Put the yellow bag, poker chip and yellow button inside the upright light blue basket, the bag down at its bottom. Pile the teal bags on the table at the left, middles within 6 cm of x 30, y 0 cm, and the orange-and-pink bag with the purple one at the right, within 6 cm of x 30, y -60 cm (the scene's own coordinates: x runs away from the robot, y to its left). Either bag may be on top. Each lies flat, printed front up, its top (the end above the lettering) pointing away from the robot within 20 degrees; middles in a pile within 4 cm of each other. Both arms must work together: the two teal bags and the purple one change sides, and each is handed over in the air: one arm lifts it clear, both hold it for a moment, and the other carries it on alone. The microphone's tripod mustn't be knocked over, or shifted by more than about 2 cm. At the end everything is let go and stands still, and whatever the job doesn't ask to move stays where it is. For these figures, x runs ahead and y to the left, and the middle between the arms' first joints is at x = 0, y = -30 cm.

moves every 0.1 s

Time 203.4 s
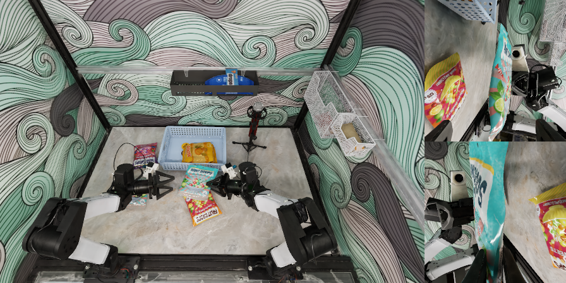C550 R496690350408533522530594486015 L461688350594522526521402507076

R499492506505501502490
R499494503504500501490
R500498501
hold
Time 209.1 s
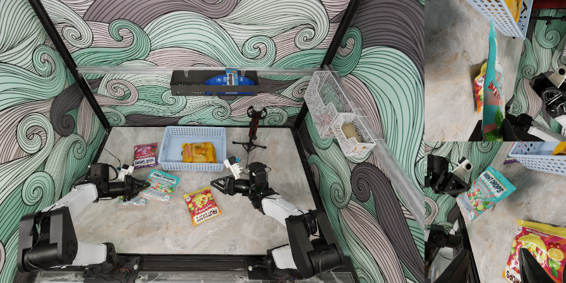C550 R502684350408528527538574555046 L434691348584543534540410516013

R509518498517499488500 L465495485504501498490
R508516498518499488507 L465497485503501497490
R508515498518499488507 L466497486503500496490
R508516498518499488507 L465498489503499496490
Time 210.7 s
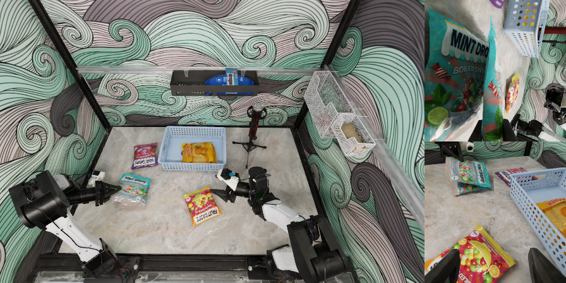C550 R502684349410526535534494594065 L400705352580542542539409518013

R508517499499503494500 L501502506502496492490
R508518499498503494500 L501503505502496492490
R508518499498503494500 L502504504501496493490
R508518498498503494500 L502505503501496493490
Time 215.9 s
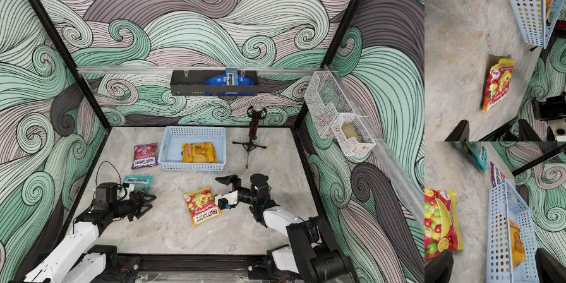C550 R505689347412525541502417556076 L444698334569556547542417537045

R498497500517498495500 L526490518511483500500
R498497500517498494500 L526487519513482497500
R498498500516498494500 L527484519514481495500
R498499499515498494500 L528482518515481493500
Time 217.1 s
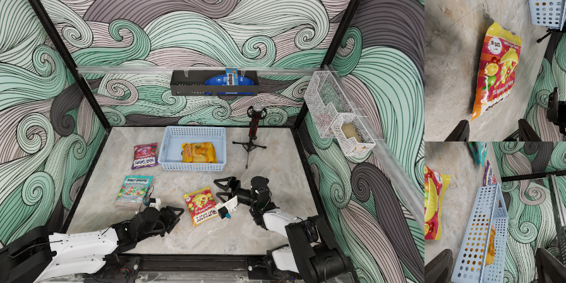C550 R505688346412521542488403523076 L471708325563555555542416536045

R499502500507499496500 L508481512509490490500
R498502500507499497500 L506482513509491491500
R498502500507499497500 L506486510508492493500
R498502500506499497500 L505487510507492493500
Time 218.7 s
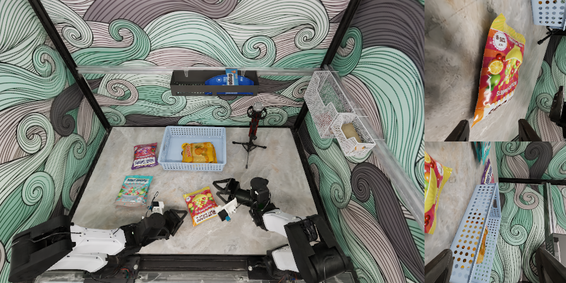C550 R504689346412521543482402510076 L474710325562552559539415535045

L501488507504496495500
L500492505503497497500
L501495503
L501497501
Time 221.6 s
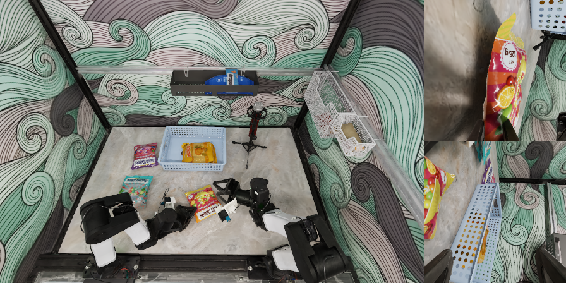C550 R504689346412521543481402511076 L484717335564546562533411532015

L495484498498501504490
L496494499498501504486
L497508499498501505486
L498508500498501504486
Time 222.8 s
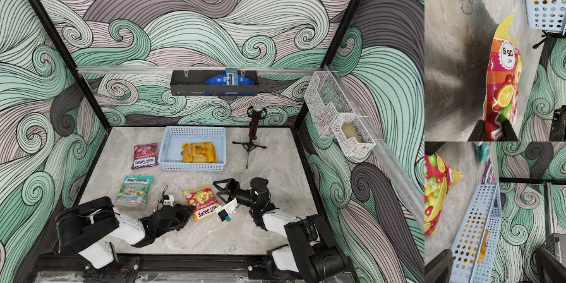C550 R504689346412521543481402511076 L483714334563549560537413533014

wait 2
L500499496499508501490
L501497492498516502490
L498493489497523503490
L496488486496528502490
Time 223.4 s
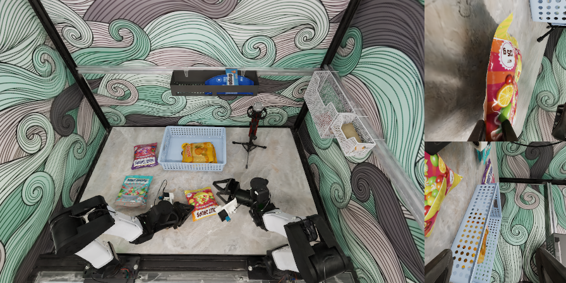C550 R504689346412521543481402511076 L481713334568552552542414531014

L490481491497529500490
L484478496498529499490
L480476497498530498490
L479476494498532497490
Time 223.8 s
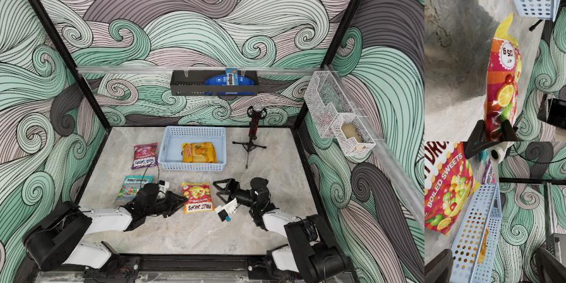C550 R504689346412521543482402511076 L473705340577550538545414522014

L481474492498532495490
L483473491497531494490
L490469492498532491490
L496467493497534490490
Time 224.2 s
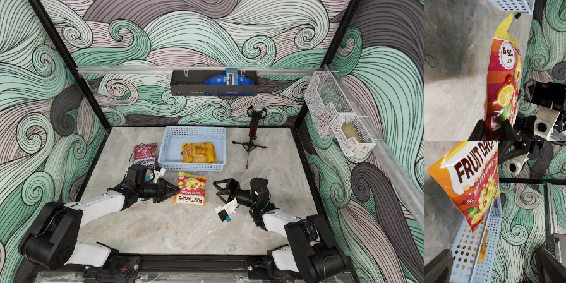C550 R504689346412521543482402511076 L466695347586546522545411509014

L504472495496535489490
L508476495494535488490
L512483495493531488490
L512488494491526488490
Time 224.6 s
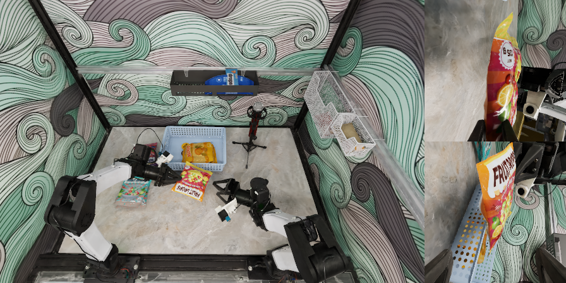C550 R504689346412521543482402511076 L469690356591541496541409493014

L511490490490520489490
L509491489490514490490
L509490488491510491490
L509490489491508492490
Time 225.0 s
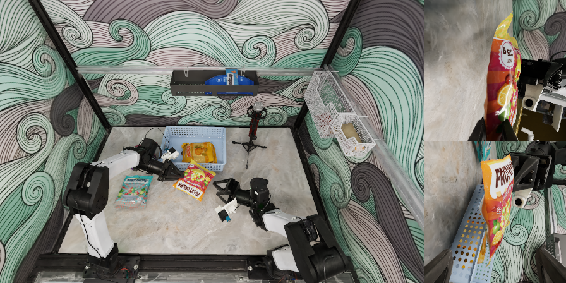C550 R504689346412521543482402511076 L470690359591537485536407488014

L509490491491507493490
L509490492491506493490
L508491491491505493490
L509491491490504493490
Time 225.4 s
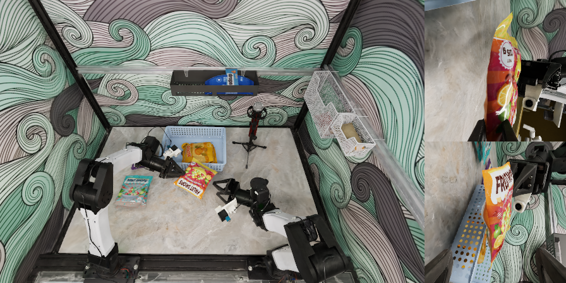C550 R504689346412521543482402511076 L471690362591536482534407486014

L510491492490504494490
L509491490490504494490
L508490487490503494490
L506490484490503494490
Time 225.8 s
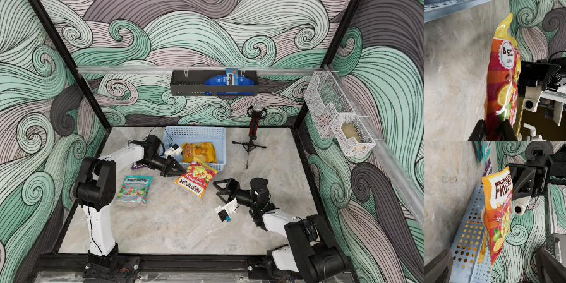C550 R504689346412521543482402511076 L472690363591536481533407485014

L506490484490503495490
L506491484490502495490
L506491485490502495490
L505492487490502495490
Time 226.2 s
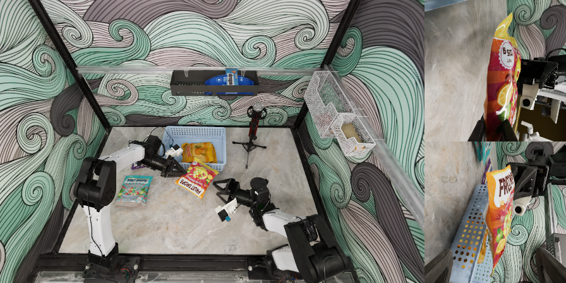C550 R504689346412521543482402511076 L473689361592533478531406487013

L503493490491501496490
L501496494494500498490
L501498498
hold
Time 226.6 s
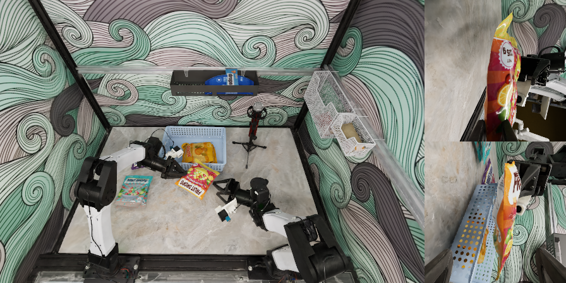C550 R504689346412521543482402511076 L474688360592529476528404492013

hold
hold
hold
R492501507499501501500
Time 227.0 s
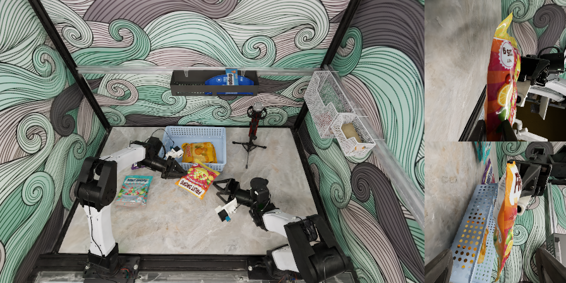C550 R504689346412522542481402511076 L474687359593529476528404493013

R487501513497501502500
R484499517498502503500
R485490521502503503500
R486485519504503503500
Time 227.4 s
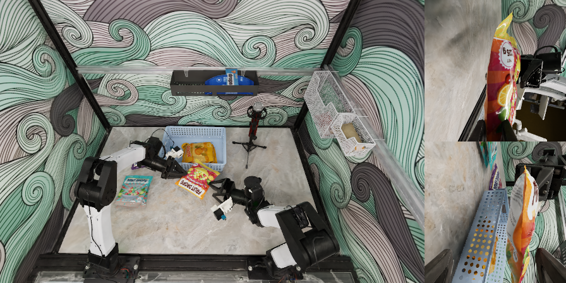C550 R499693347411525539481403518076 L474687360593529476529404494013

R488486517504503503500
R490488515504503502500
R492490514504503502500
R492490513504502502487
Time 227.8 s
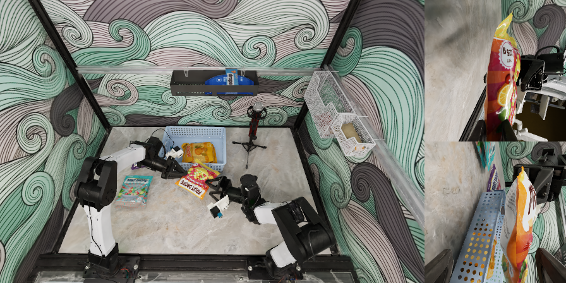C550 R496693349411524539482404519073 L474688360593529476528404493013

R491489512505502502487
R491489511505502502492
R493488510505502502460
R496488511505502502460
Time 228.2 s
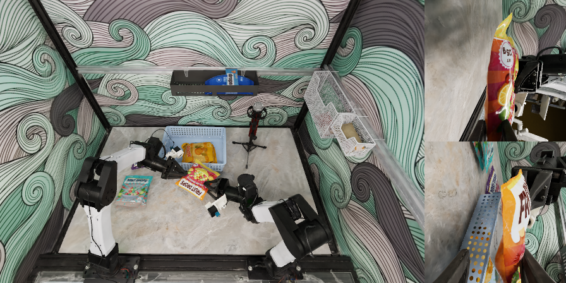C550 R494692350411523539483403518036 L474688359592530476529405493012

R499490510504503501460
R500492509503503501474 L499498500501500499489
R500492509503503501477 L500497500500500499489
R500492509503503501477 L500498500500500499489
R499492508503502501477 L500498500
R499492508503502501490 L500498500
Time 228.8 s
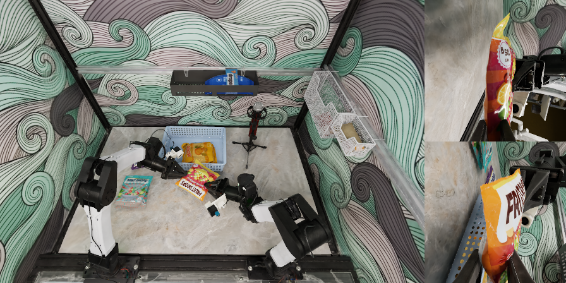C550 R494692350411523539483403518024 L474688360592530476529405493011

R500493507503502501490 L500498500
R500493507503502501490 L501498499
R500493506503502501490 L501499499
R500494506503502501490 L501499499
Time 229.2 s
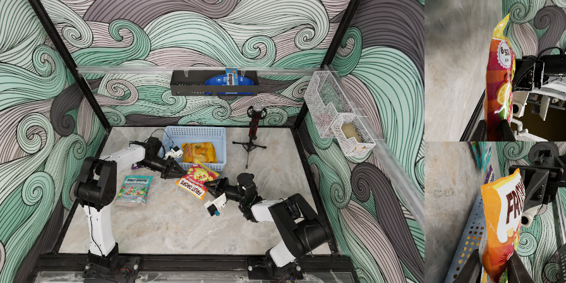C550 R494692351411523539483403517024 L473688360593530477529404493011

R500494505502502501490 L501499499
R501495505 L501499498
R501495504 L501500498
R501496504 L502500498
R501496503 L502500498
R501496503 L501500497
R500496503 L501500497
R500496503 L501501497
R500496503 L501501497
R501496503 L501501497
R501496503 L501501497
R500496503 L501501497
R500496502 L501501497
R500497502 L501501497
R500497503 L501501497
R500497502 L501501497
R501497502 L501501497499501500536
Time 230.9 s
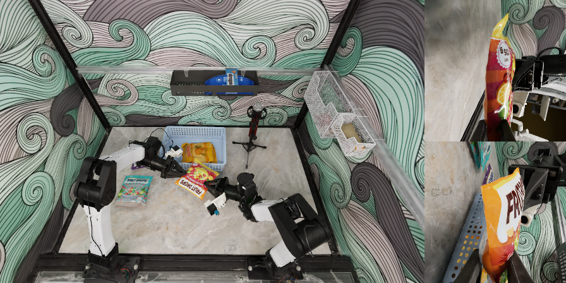C550 R494691351411522540483403517024 L473687360593529477528404492015

R501497502 L500501497499501501535
R507497503500507499490 L495501499499501501526
R511503496497511498490 L486503506
R517507492494516496490 L474503513
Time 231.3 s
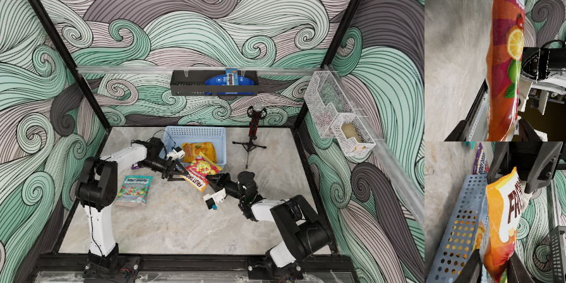C550 R496687357418519553487402515023 L474685357592528473527404491045

R519510488492519495490 L464507517500497502500
R521514487490520495490 L461512517498494503500
R523517487489522495490 L462516514497493504500
R525519488488523494490 L463516512497492504500
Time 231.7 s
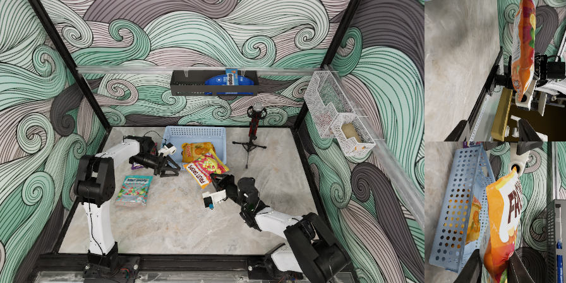C550 R501682356432520571491402518023 L465684362594527478526404491045

R526519488488524494490 L463517514498491505500
R528519490488525494490 L462518516497490505500
R529521491487526494490 L461519516497489506500
R530523491487526494490 L461520516497489506500
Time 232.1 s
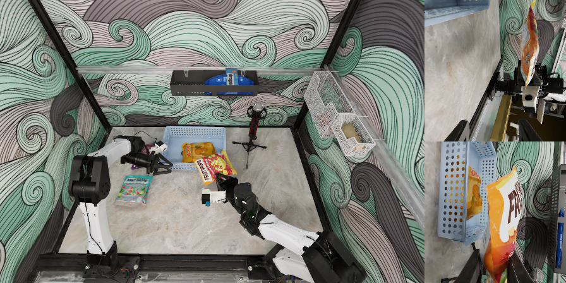C550 R507680356453524585497403525023 L456684366595527487527404494045

R530520492488526494490 L461520516497489507500
R529515494490526495490 L461519518498489507500
R528510495491526496490 L461519519498489507500
R529510495491526496490 L461520519497489507500
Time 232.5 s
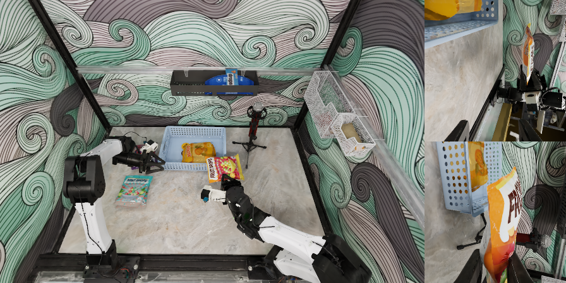C550 R514681355478530593504405531023 L448686371596529496528404497045

R530512494491526496490 L461520519497489507500
R531515493491526496490 L461521520497489506500
R531519492490526495490 L460521521497489506500
R531524492489526495490 L460522522497489506500
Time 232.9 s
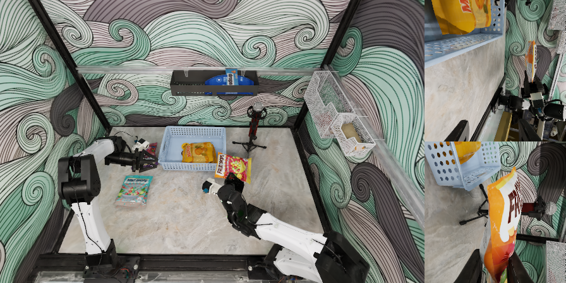C550 R521679356504533594516406532023 L439686375595530505530404500045

R532526491489526494490 L459523523497488507500
R534528490490526494490 L459523522497488507500
R535529489490526494490 L459523522497488506500
R536530488490527494490 L458524523497488506500
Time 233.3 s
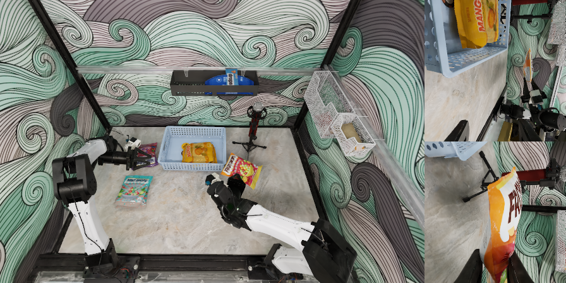C550 R528683356528537588526408530023 L430688380594531514531405503045

R537530488490527494490 L458524523496488506500
R539531488490528494490 L458524522496488506500
R542532486490528493490 L458524522496488506500
R544532485490528493490 L457525521496488506500
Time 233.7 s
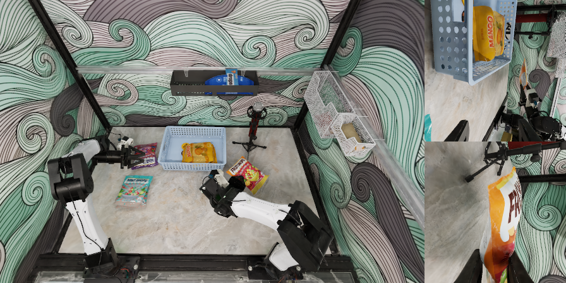C550 R533690357549542576537411525023 L422690385592532523532405506045

R544531483490528492490 L456525522496488506500
R543529481489528491490 L456526521496488506500
R542527480489528491490 L457526521497488506500
R540525478488528490490 L457527521497488506500
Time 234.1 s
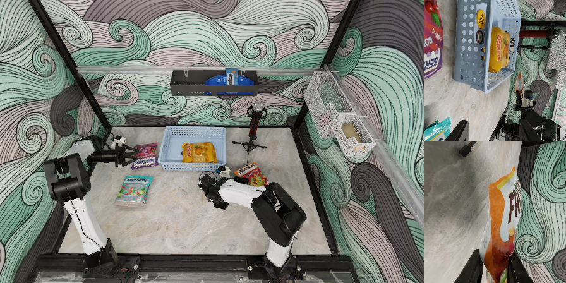C550 R540698359567544559545412515023 L413692390589534530532406509045

R539524475486528490490 L457527521497487506500
R535524473485528490490 L456528522497487506500
R534524471483529491490 L456529522497487506500
R530522472482527490490 L458531522496487505500
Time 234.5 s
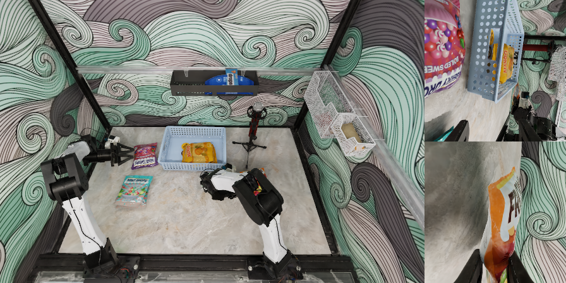C550 R545707360580545539549413502023 L406695395586535538533406512045

R526518473481525490490 L461531519496488505500
R523513473481521490490 L465530517496489505500
R521505470480515490490 L470525514497491505500
R521502468480510490490 L473525511497491505500
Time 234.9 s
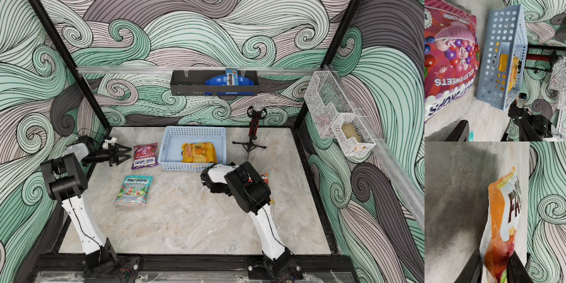C550 R546714361585547524550414493023 L401698398583536542532407515045

R520500467480506489490 L475526509497492505500
R519502469480504489490 L476528508496492505500
R519503470479503489490 L477531506495492504500
R518504471479503489490 L478534504494492503500
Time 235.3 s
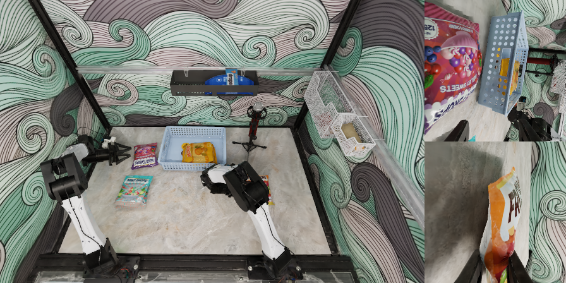C550 R547716360586547522549413492023 L400699400582536544533407515045

R518504471480503490490 L478535503494492503500
R518504472480503490490 L478532503494492503500
R517503472481503491490 L478528503495493504500
R517503472481503491490 L479525503496493504500
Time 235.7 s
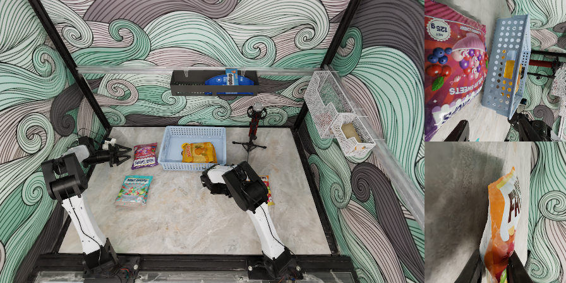C550 R547716360586546522548413493023 L400702400581537545533407517045

R517502472481503491490 L480524502496494504500
R517502472481503491490 L480524501496494503500
R516502472481503491490 L480523501495494503500
R516502472481503491490 L483521501496495503500
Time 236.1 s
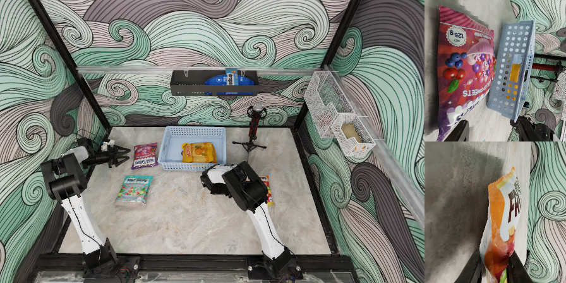C550 R547717360587545522547412495022 L396705400579539547533408520045

R516502473482503492490 L490514500497497502500
R514499476484503494490 L498505501
R510497481488503496490 L501500501
R506495488491503497490 L502499500
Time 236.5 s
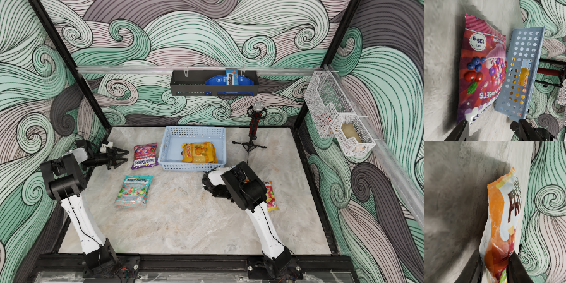C550 R550718355589544515544410503022 L394708401578541548535409523045

R504494492494501497490 L502499500
R503494496496500497490 L502499500
R502494500498499498490 L502498500
R501494502 L502499500
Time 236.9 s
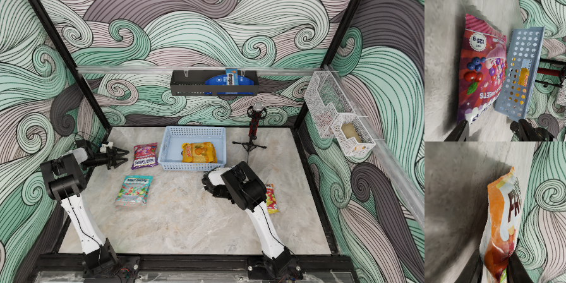C550 R551718352589544511543410506022 L394708401577541548535409523045

R501494503500498498490 L502499500
R500494504501498498490 L502499500
R500495504501498498490
R500496504
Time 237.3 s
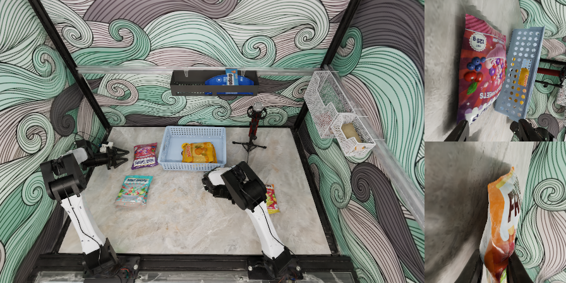C550 R551717352590543510542410507022 L394708401577541548535409523045

R499497505502498499490
R499497505
R499498504
R499499502
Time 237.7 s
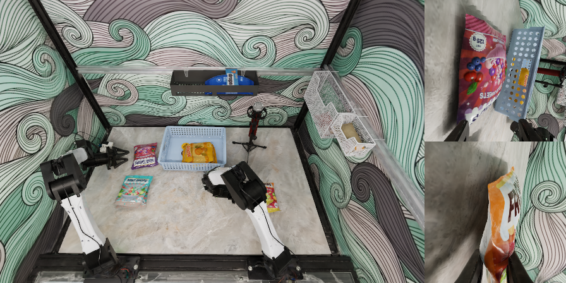C550 R551717353590542512541409507022 L394708401577541548535409523045

hold
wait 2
R499505500 L501507501
R499510500 L502515503500501500500
R499510500500500501525 L503522504
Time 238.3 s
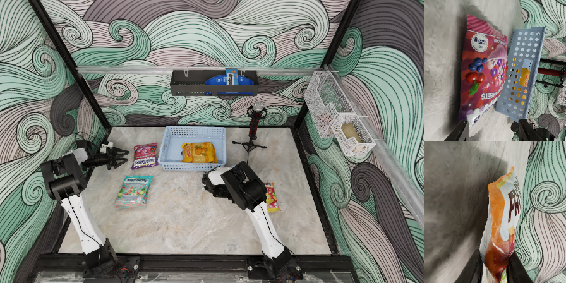C550 R551717353590542512541409507024 L394710401578541548535409523045

R499509500500500501525 L505527505500502500500
R499507500501500501520 L506523506
R499506500 L506518507
R492508498 L505512508503501501500
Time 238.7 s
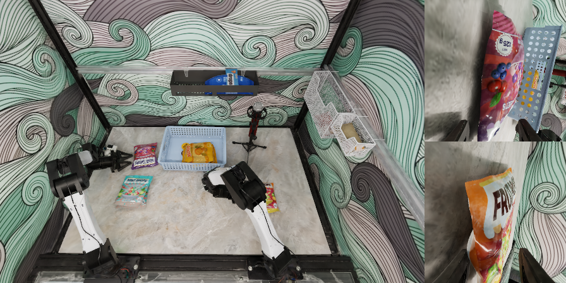C550 R551717353590541513540409507046 L396717401579541546535409523045

R485509497 L506510507
R476506495 L508510507
R469503492 L510511507
R473501493499494503500 L514509510
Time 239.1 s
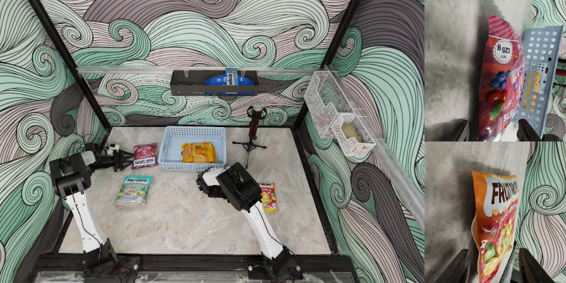C550 R544716355590541517540409507046 L398718404579540546535409520045

R481502496498488504500 L518509511
R487501498498482504500 L519509511
R485496505501478507500 L518509511
R479491509503474509500 L510509508497498501500
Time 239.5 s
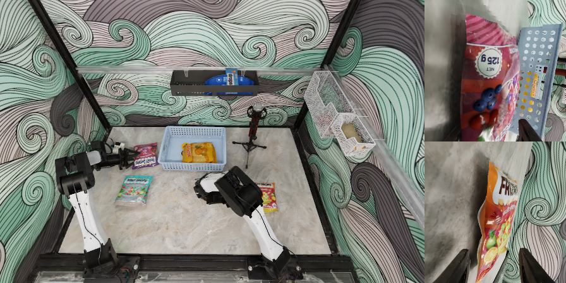C550 R542715353586541530537409518046 L405718407580538546534408519045

R476491510504473510500 L505509505497498502500
R475491509503472509500 L498514501497498502460
R473492509503472508500 L494518498498498502460
R471491509504471508505 L494512498498498502474
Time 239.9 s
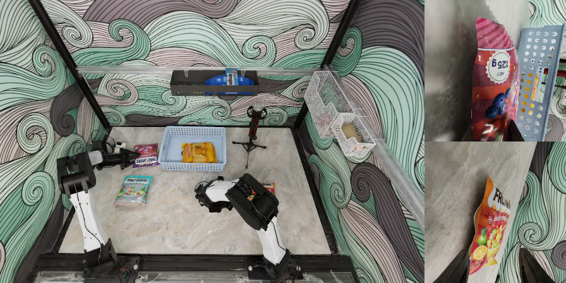C550 R538711353573545551534411529046 L405719407580539546533408520022

R469490510504471508505 L496507498498499502478
R471491510504476508506 L496503498498499503479
R473492511504481508500 L496499498498499503479
R475495510504486508500 L496496499498499503490
